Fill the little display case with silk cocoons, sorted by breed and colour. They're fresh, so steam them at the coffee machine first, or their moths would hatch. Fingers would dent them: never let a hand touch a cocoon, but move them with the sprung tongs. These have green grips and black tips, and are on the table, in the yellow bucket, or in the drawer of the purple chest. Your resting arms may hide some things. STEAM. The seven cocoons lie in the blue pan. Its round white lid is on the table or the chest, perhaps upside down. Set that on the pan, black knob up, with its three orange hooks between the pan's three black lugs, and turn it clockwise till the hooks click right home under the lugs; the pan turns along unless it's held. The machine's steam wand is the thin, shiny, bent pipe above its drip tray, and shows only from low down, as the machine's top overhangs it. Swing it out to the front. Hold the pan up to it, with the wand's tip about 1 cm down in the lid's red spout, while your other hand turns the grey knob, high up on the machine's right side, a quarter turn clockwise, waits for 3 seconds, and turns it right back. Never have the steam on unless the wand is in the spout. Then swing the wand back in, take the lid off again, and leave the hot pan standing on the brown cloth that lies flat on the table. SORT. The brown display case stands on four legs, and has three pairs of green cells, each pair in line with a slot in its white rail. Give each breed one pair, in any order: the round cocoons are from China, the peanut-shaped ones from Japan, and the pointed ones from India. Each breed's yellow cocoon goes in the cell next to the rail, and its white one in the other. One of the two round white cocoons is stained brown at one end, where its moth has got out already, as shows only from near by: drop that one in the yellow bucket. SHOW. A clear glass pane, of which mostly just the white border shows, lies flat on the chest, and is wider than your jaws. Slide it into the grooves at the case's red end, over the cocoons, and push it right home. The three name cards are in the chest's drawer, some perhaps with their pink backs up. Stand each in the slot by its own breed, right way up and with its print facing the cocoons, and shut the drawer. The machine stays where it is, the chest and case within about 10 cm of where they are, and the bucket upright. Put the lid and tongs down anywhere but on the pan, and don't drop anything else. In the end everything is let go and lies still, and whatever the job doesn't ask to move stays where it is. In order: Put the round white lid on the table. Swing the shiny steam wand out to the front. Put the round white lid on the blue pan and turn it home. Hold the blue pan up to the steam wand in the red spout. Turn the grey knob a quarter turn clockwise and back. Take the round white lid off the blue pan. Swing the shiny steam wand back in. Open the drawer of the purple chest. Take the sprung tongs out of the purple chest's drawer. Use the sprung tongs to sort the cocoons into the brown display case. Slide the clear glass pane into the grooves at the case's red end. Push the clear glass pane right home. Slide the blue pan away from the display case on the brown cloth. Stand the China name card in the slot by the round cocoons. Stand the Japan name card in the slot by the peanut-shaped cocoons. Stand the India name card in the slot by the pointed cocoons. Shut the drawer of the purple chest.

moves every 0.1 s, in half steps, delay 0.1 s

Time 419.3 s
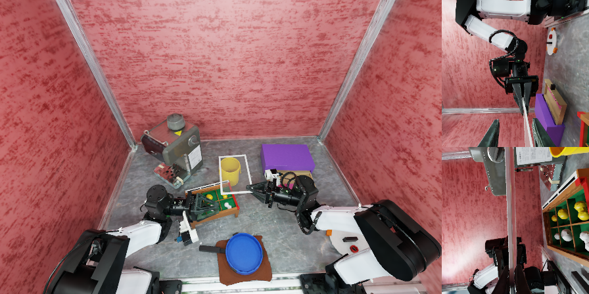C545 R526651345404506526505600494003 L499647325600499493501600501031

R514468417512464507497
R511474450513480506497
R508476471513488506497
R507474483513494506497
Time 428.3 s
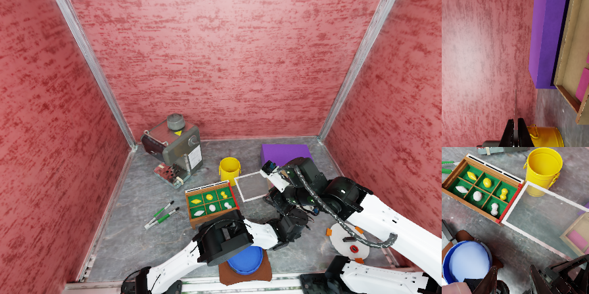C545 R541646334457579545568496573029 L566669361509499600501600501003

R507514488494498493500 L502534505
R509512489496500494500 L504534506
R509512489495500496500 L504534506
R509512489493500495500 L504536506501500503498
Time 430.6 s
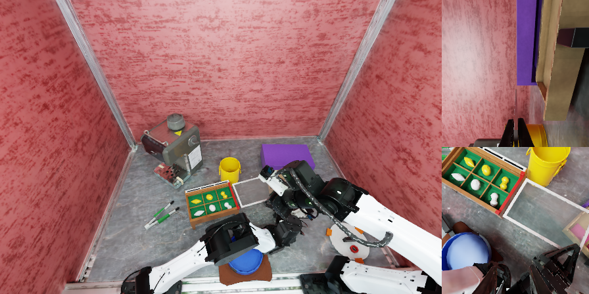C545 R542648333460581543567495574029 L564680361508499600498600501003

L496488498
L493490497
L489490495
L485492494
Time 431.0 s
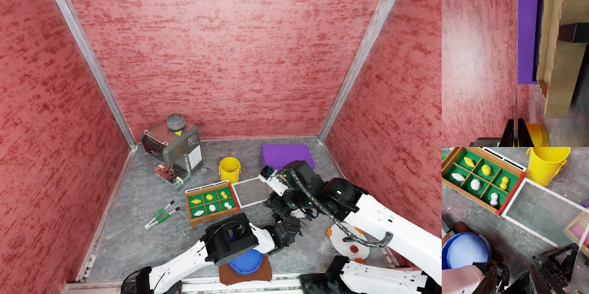C545 R542648333460581543567495574029 L563680361508498600498600502003

L483490493
L489482495
L490474498
L492470499502500494498
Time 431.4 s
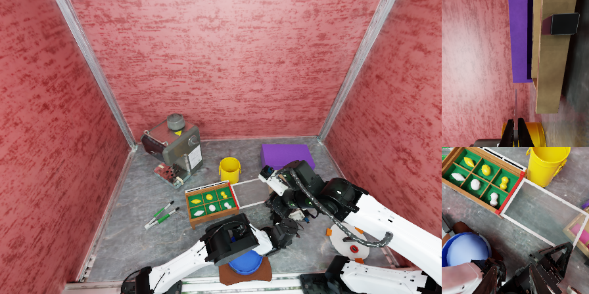C545 R542648333460581543568495574029 L563683360510499599495600502003

L492472499
L492470499
L492470499
L494472499
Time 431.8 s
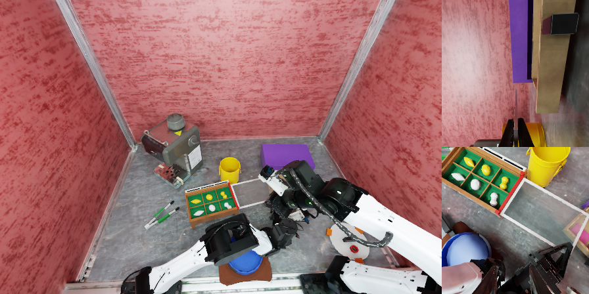C545 R542648333460581543568495574029 L562683360511499599495600502003

L496472500501498494498
L497480501
L497490501
hold
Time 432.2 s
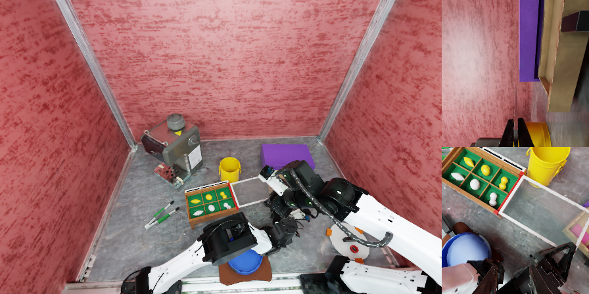C545 R542648333460581543568495574029 L562678360510497599499600503003

L500510500
L500508500
L501508498
L501508498
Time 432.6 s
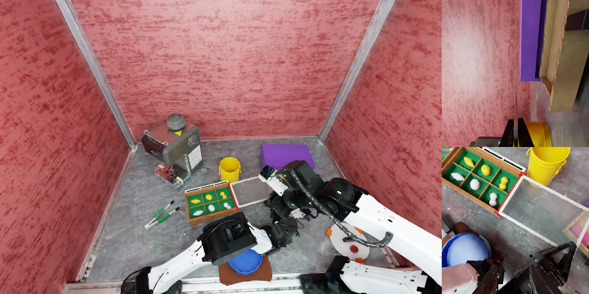C545 R542648333460581543568495574029 L561678360510498600499600503003

L503506499
L502504501
L502504501
hold
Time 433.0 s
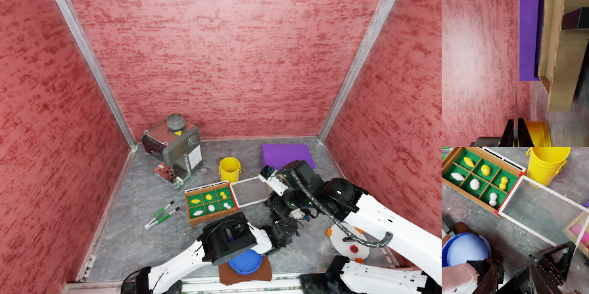C545 R542648333460581543568495574029 L561679360509498600498600502003

hold
L498500495503502499498
L492498492
L492498492
L496496494
L500488496502502494498
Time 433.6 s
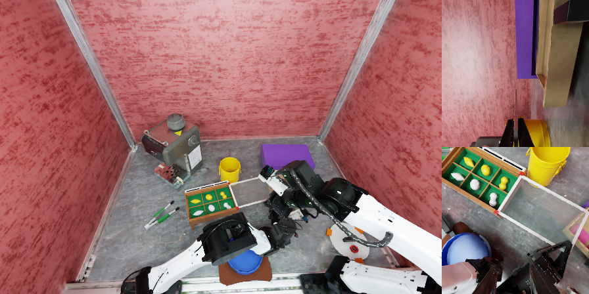C545 R542648333460581543568495574029 L560680360510498600496600502003

L502488496502502494498
L502488496502502494498
L500488496502502494498
L500490496
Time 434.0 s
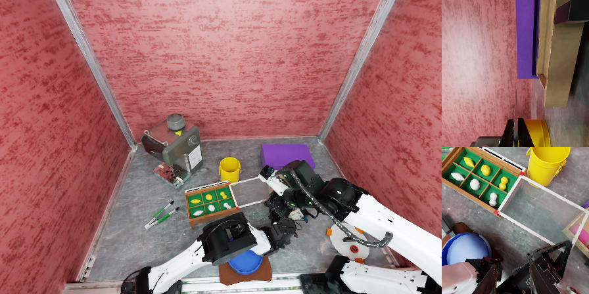C545 R542648333460581543568495574029 L560680360510498599497600502003

L502492496
L501494498
hold
hold
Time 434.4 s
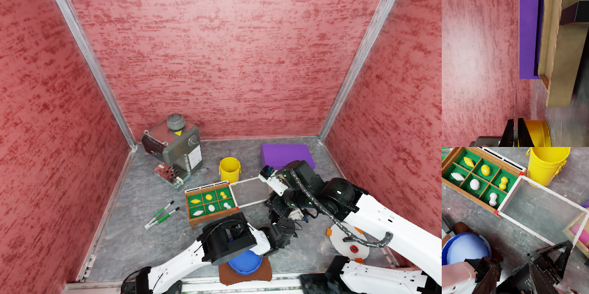C545 R542648333460581543568495574029 L560679359510497599498600503003

hold
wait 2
R474500500498478490500
R448502499495454481500
R404506505494426473500
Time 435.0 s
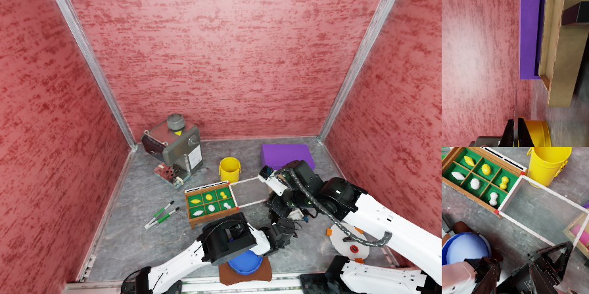C545 R539649333460583540563493578029 L560679359510497599499600503003

R374510505491408470500
R357526499490398472500
R353542493488396473500
R361560484488402477500
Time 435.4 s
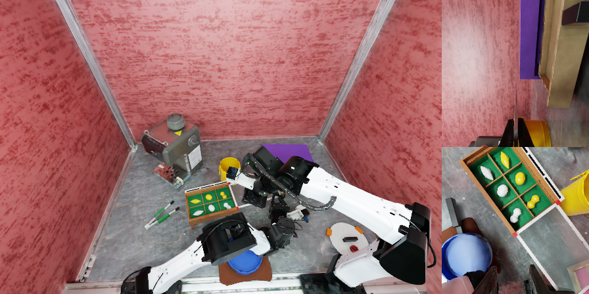C545 R515652338460590518521490597029 L560679359510497599499600503003

R371572477486410481500
R402572475487430486500
R427566477485448489500
R466558479488468493500
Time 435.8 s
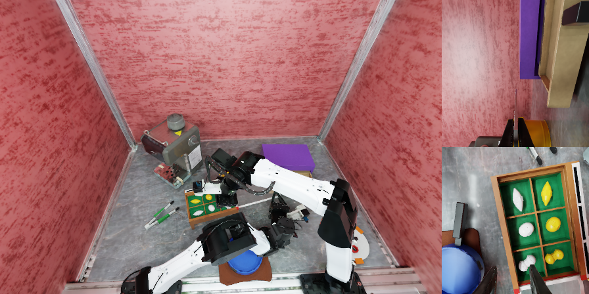C545 R496664337464593500484494598029 L560679359510497599499600503003

R486552483489480495500
R498536484491488496500
R499528487492492499500
R499522487493494497500
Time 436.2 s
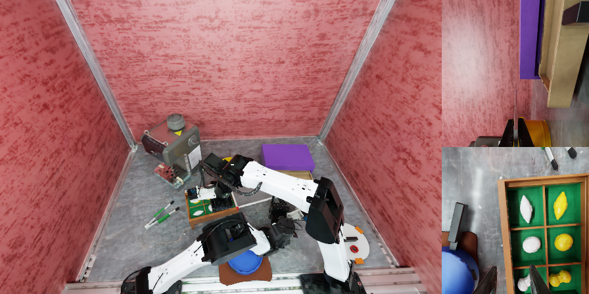C545 R494668337465594497478494597029 L560679359510497599499600503003

R502522486491494496500
R501518487491494496500
R503516488491494496500
R503516488493496497500
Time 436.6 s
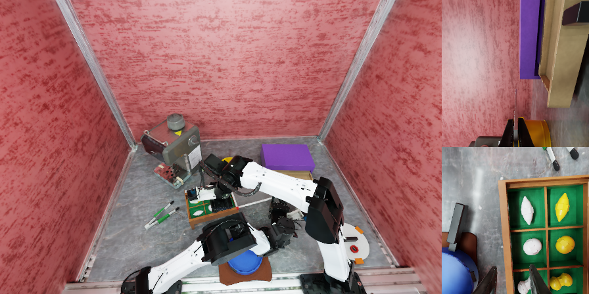C545 R493670336465594496476495597029 L560679359510497599499600503003

R504510491494498498500
R505504493
R506504496
R506504496
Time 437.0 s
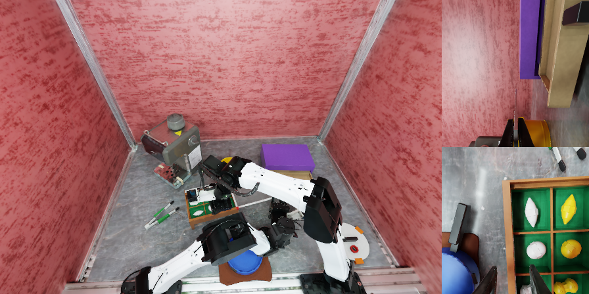C545 R493671335465594494475497597029 L560679359510497599499600503003

R505504498
R503502499
hold
hold
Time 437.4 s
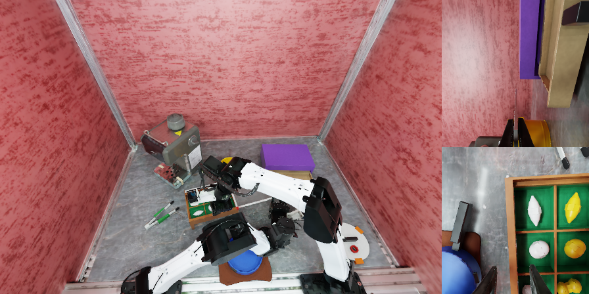C545 R494671335466594493475499597029 L560679359510497599498600503003

hold
R495508502501498503500
R490518502501498507500
R492526503501498507500
R491526505502498505500
R487514510505498509500
R484510511505500509500
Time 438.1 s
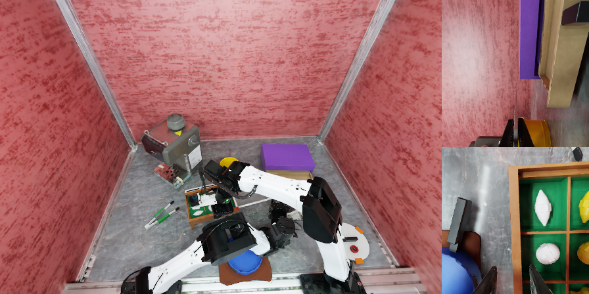C545 R495676334467594491475500597029 L560679359510497599498600503003

R488512508504500506500
R491510507504500506500
R491510505
R494512504501500503500
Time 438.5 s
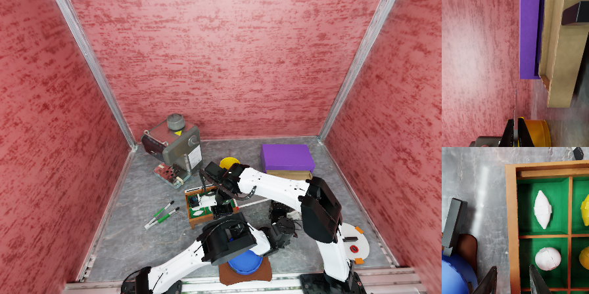C545 R495679334466594491475500597029 L560679359510497599498600503003

R493506506
R491500507
R491500507
R491500505
R491500505
R493500506
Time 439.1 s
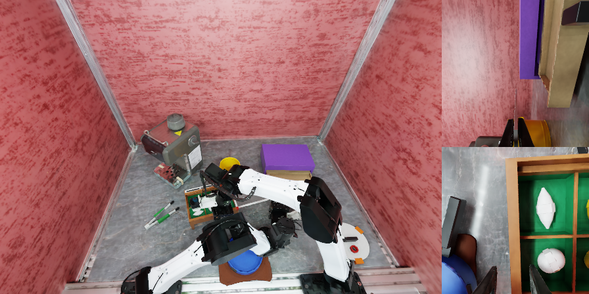C545 R495680334466594492475500597029 L560679359510497599498600503003

R493502506
R496502505
hold
hold
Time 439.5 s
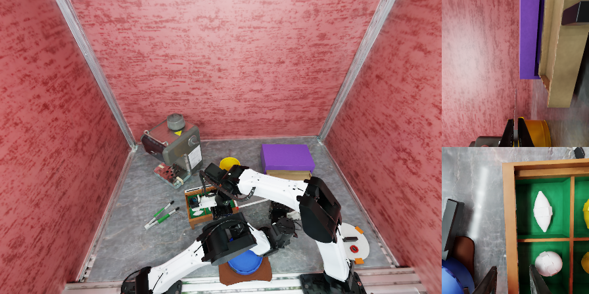C545 R494680334465593492474499597029 L560679359510497599498600503003

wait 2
R506488496499500497500
R509476493498500495500
R509462493
R505450498
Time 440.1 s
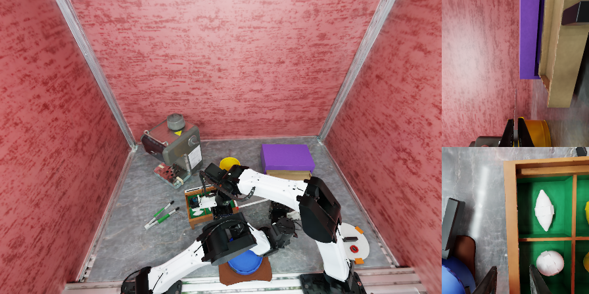C545 R494679334466594491474500597029 L560679359510497599498600503003

R499446502502500501500
R497448503501500503500
R500460500
R503470499
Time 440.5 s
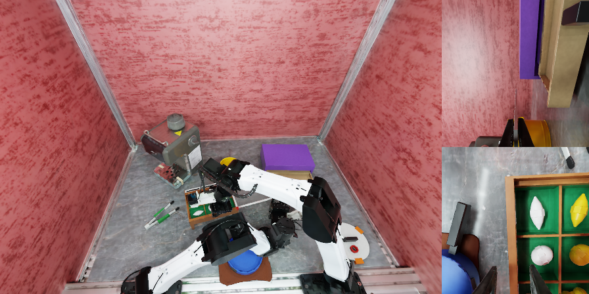C545 R493673335465593492474499597029 L560679359510497599498600503003

R506482496
R505484498
R503484499
R503484499
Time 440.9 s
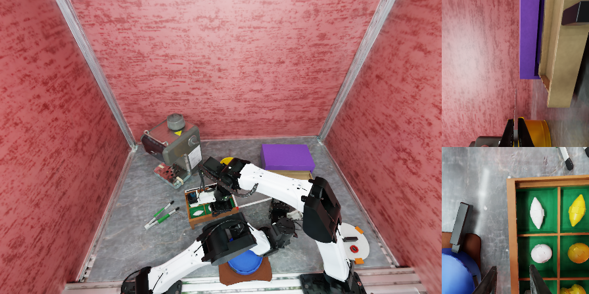C545 R493672334466594491474500597029 L560679359510497599498600503003

R500484500
R500486500
R500490500
R500494500
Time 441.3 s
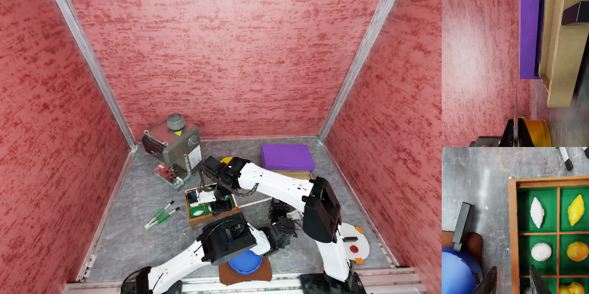C545 R493671334466593491474500597029 L560679359510497599498600503003

R500494500
R500494500
R500494500
R500494500
R500494500
R500494500
R500496500
R500494500
R500496500
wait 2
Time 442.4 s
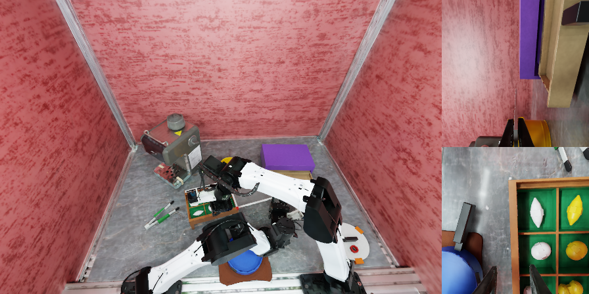C545 R494671334465593491474499597029 L560679359510497599498600503003

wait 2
R496512505502500501500
R494524508503500503500
R494532508
R498538504
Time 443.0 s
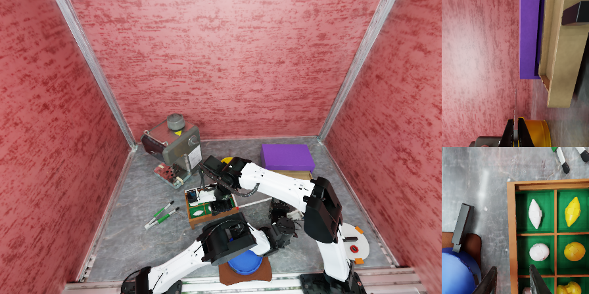C545 R493672334465593492474498597029 L560679359510497599498600503003

R496534505
R496530505
R496524505
R499524502
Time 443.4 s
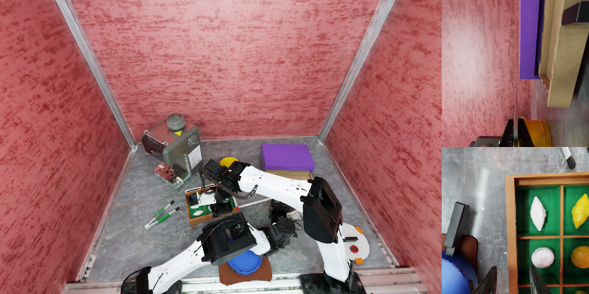C545 R493676335464593492474498597029 L560679359510497599498600503003

R502526501499500497500
R503528497
R503524499
R503524499
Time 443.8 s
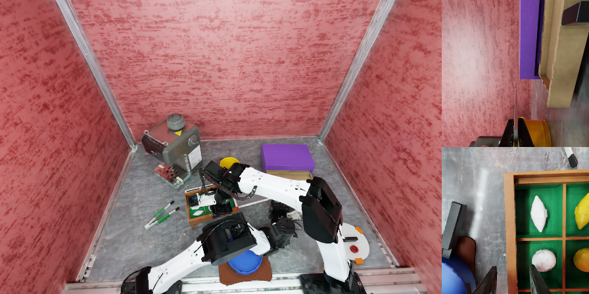C545 R493678335464593492474498597029 L560679359510497599498600503003

R504518502
R502516501
R503516499
R503516499
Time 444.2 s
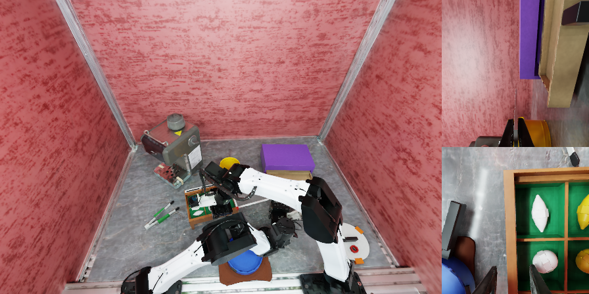C545 R493678335464593492474498597029 L560679359510497599498600503003

R503514499
R502510501
R500508500
R502508501
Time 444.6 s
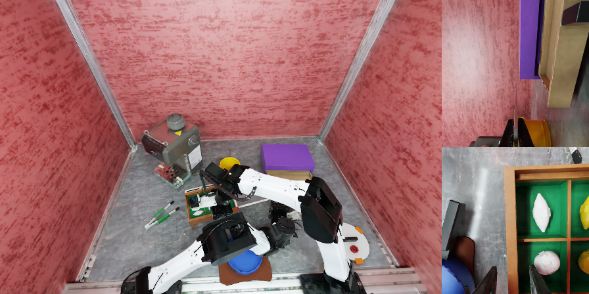C545 R493679334464593492474498597029 L560679359510497599498600503003

R502506501
R502506501
R500506500
R500506500
R500506500
R502506501
R500506500
R500506500
R500504500
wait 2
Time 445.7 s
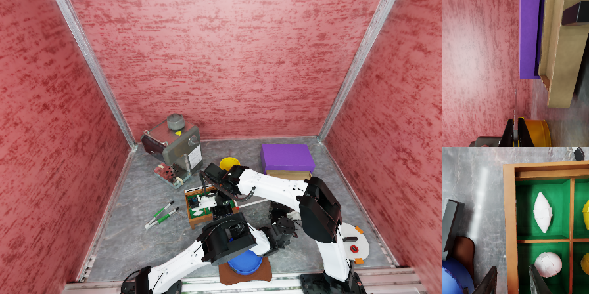C545 R494680334465593492474499597029 L560679359510497599498600503003

hold
R505486498499502497500
R509474495498502495500
R509462495
R505452498
R502450501500502500500
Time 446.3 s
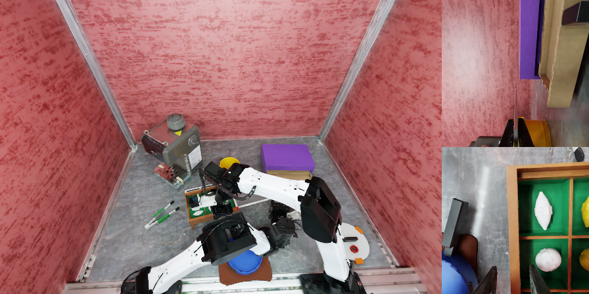C545 R494677334466594491474500597029 L560679359510497599498600503003

R498450504501502503500
R498460504
R500472500
R503484499
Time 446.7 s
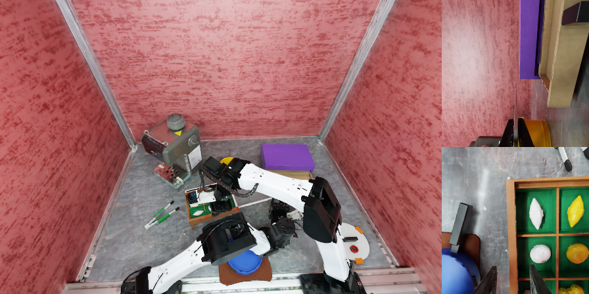C545 R493672335465593492474499597029 L560679359510497599498600503003

R503486499
R502486501
R500486500
R500486500
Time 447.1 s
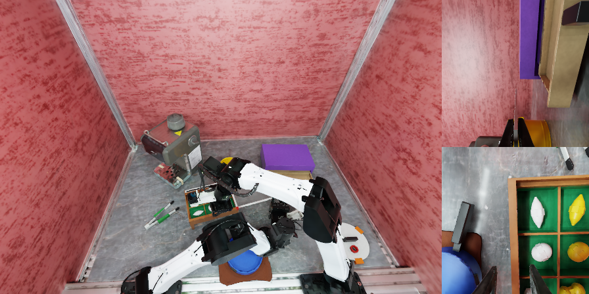C545 R494672334466594491474499597029 L560679359510497599498600503003

R499488502
R500490500
R500492500
R500492500
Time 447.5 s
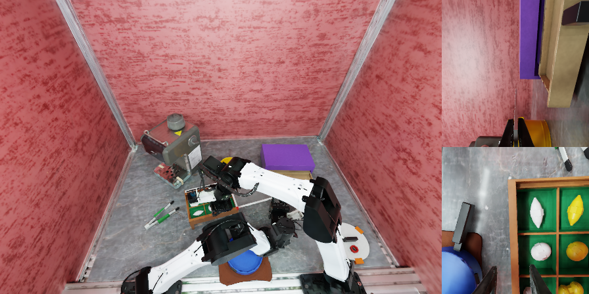C545 R494671334466593491474499597029 L560679359510497599498600503003

R500492500
R500494500
R500494500
R500494500
R500494500
R500494500
R500494500
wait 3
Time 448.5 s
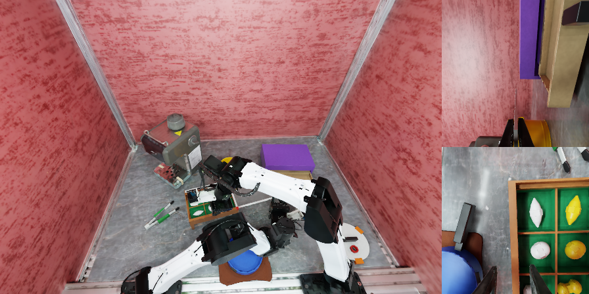C545 R493670334465593492474499597029 L560679359510497599498600503003

hold
R496514505502500501500
R492524508503500503500
R494534508
R498542504
R498530504
R498526506
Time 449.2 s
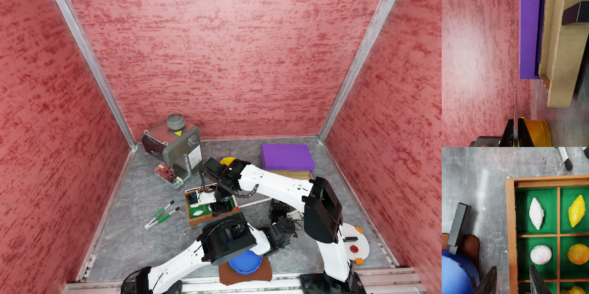C545 R493674335465593492474498597029 L560679359510497599498600503003

R498522506
R499526502
R504528502
R504526500499500497500
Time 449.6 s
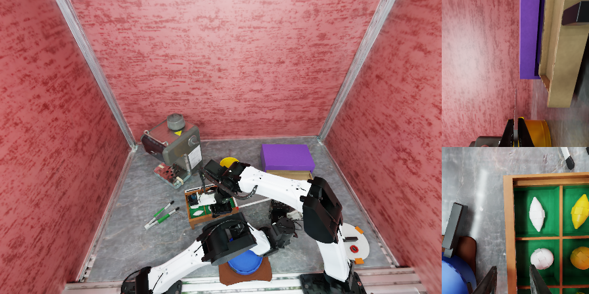C545 R493676335464593493474497597029 L560679359510497599498600503003

R505528498
R504524500
R504522500
R504518500
